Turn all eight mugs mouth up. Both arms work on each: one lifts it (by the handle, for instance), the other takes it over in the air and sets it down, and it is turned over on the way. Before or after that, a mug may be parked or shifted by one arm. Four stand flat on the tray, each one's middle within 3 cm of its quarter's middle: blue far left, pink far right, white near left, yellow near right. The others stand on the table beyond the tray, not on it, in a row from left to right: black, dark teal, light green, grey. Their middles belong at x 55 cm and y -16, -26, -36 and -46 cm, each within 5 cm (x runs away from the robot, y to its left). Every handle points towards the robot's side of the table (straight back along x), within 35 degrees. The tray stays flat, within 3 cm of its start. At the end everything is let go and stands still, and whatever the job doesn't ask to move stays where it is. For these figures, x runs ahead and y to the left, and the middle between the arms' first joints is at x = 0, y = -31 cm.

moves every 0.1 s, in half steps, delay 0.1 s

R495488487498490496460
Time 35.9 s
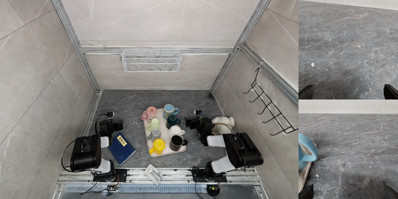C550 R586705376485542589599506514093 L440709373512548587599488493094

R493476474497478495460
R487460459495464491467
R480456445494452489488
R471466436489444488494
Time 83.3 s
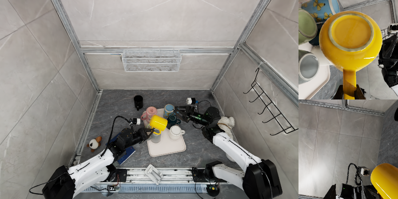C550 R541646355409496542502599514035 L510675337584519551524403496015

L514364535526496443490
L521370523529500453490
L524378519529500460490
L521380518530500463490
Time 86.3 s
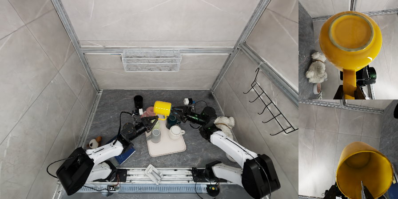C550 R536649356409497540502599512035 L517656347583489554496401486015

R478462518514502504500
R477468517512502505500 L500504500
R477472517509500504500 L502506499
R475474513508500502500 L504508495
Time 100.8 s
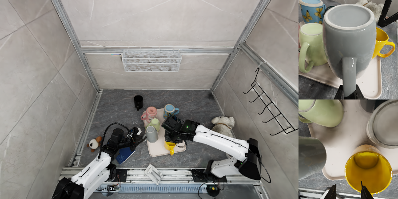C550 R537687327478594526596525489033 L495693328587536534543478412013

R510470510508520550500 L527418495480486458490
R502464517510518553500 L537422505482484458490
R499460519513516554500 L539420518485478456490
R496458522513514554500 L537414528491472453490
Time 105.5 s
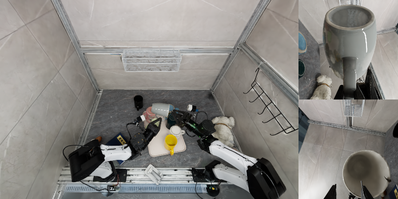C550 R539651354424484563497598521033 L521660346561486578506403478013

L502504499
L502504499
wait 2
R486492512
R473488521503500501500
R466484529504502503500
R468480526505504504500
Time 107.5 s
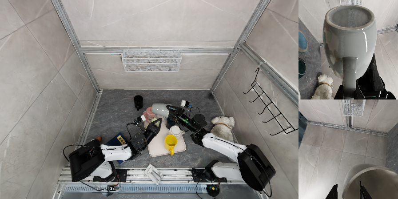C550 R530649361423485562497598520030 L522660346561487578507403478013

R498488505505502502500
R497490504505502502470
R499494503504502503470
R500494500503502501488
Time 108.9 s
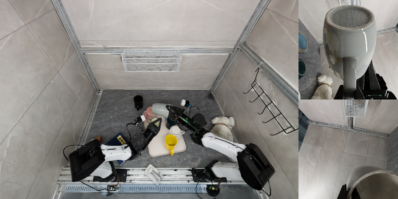C550 R530648361424483563496598522008 L521660346561486578507403478013

L500500500500500500530
L500500500500500500530
L502502499498500501523
R503490496 L503514501496500505500
R503486494505496502493 L504516503495500507500
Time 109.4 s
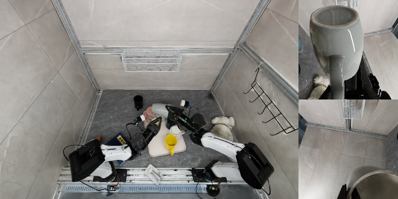C550 R530649362425485565497598520008 L521658346561483578504403476042

R502486492505496502493 L502516504495500507500
R513486516503500494493 L482520480497500506500
R523484540503508485493 L463520456
R523484540501508486493 L459520456
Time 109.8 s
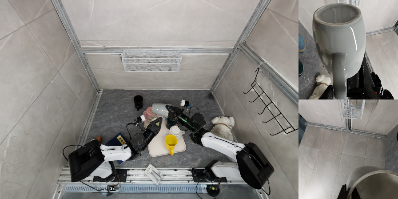C550 R531649364426486565500598520008 L521659343563484576504403477042

R524476546499512478493 L455534470504504516500
R526478549493514470493 L454550486509508529500
R532468556491516462493 L462562497515518542500
R536460555492518459493 L476564510520524546500
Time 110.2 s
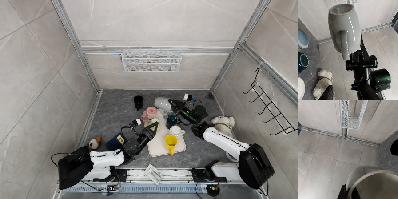C550 R536642373430494571512597520008 L513661339566485574510404472042

R537468553487518455493 L492566515522530550500
R539480552484518452493 L498570510521536552500
R543500559479518448493 L500572504522538554500
R544518565474518443493 L499572503522540554500
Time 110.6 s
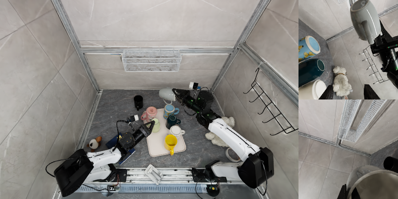C550 R542628382437505578531593520008 L509667345575493565527412460042

R544540565472518438493 L501568502523540551500
R544548561472516438493 L500560504524540549500
R546560553472512438493 L498550505525540548500
R547566550472510438493 L494548506525540548500
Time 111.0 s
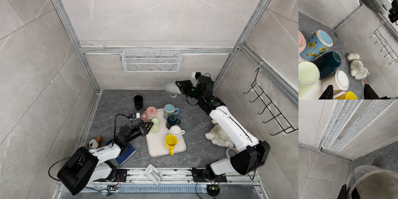C550 R548627394449527582556582508008 L508676348585507553539425447042

R548580547472508438493 L488554504525538548500
R546590544472504438493 L486560503524538549500
R545602537471502441493 L483566502521536548500
R543610534470500443493 L482564500520534546500
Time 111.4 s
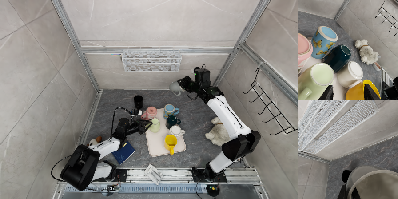C550 R554635403462547580576565499008 L505680352589520541544443431042

R534590521476500454493 L484554495514528535500
R532588517477498458493 L483552493512526532500
R532588517479496461493 L480552497512524532500
R531582520480496463493 L479546500511522530500
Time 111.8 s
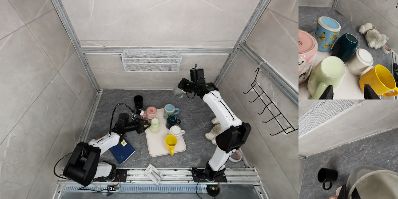C550 R557647407472561574588547494008 L503686353589532532544457421042

R533594523480496463493 L479546500511522530500
R532600522478496462493 L478546498511522530500
R531606520478494462493 L476548497510522531500
R524578512482496471493 L479540495505516522500
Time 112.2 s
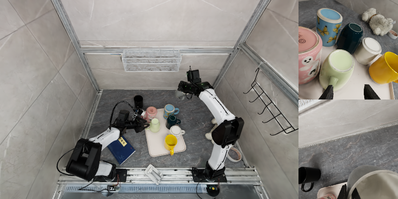C550 R561660412481570569594532493008 L501690355587542527541470414042

R525578509481494472493 L478540493505516522500
R524580510481494472493 L477542494506516524500
R526592515479494468493 L475542500508518528500
R523586508481496472493 L478536501506514524500
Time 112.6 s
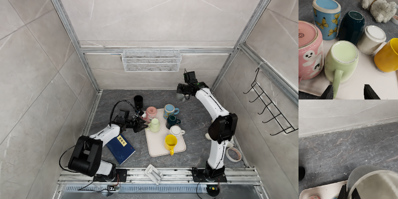C550 R563669416487575565598521495008 L499693355584550522536479409042

R511590508476494472493 L475540500507514526500
R496588509475494470493 L472544499508514528500
R489586513477492469493 L469546501509514529500
R491576500477494474493 L473540501506512524500
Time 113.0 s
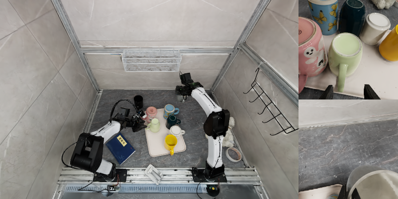C550 R563680421495580560599510496008 L497696356580557519531489405042

R484570486477494478493 L474536498502510521500
R484558486482498483493 L477534499501508520500
R484548491485498485493 L477532499500508518500
R485548490486500487493 L478530498500506516500
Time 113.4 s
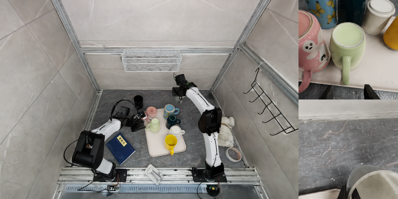C550 R558686423497582557600505498008 L495699356576563518526496403042

R489550488484500488493 L480528497499504514500
R494548485484502488493 L482526496498504513500
R497546486484502488493 L483524498498502513500
R499544485484502488493 L484522500497502511500
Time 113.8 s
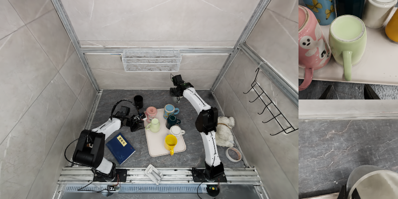C550 R555689424498583556600503500008 L493700356573566517523500403042

R499542485484502488493 L483522498497502511500
R498544483483502489493 L485522497496502509500
R500540479484502491493 L486522496495500507500
R506538477484502491493 L486520496494498506500
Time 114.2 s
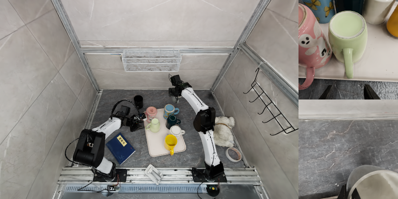C550 R554690426498583556600502500008 L493701357572568517521502402042

R509536475484502491493 L489518497494498506500
R509534475485502490493 L489518497493498504500
R510534476485502490493 L489518497493498504500
R508534477485504490493 L491514496493498504500
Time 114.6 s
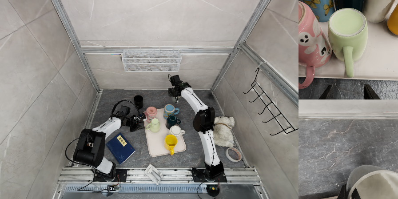C550 R554690425499583556600501500008 L492702357571569516521502402042

R507532478486502491493 L494508497
R505528484488502495493 L498504496
R503514489494502497493
R504502495
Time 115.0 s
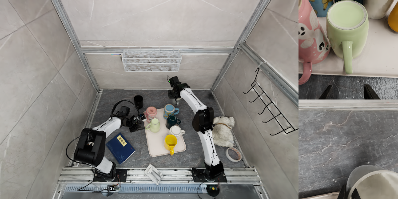C550 R554695422502587550600498499008 L491703356570570515521500402042

hold
hold
hold
hold
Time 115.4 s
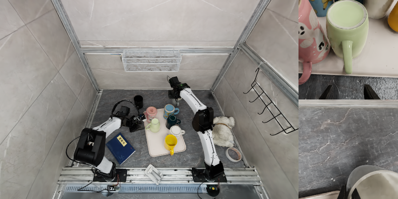C550 R555695422503587550600497499008 L491703356570570515521500402042

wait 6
R499514503 L514514504
R497528504 L524526507
R497536504 L530532509
R497528504 L528528506
R498510508 L523522506
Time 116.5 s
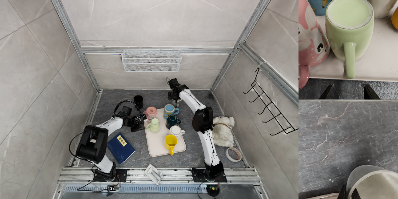C550 R555701421504588548600496499008 L494707358570570515521500402042

R496500509506500503493 L519522501
R497498506505498502493 L517524498
R497498504 L516524496
R498500501 L515524494
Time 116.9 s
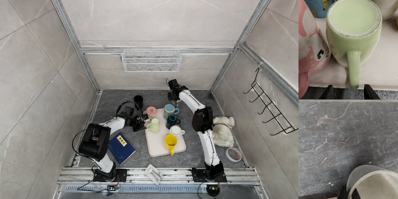C550 R555701423504587550600497498008 L497709360570570516521501402042

R499502498 L514526492
R499504498 L514524492
R499504498 L510520490
R499504498 L506516490
